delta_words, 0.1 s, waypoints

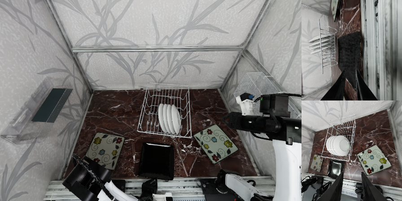R 344 526 326, -26 76 60, 95 32 1, 40. L 18 810 133, 40 55 74, -4 81 -58, 22. Camera 876, 0 77 64, 100 0 0

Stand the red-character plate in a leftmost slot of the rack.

R right 1 away 1 tipaway 0 open 1 L left 18 up 11 away 10 tipnear 11 ccw 5 tipleft 4 open 1
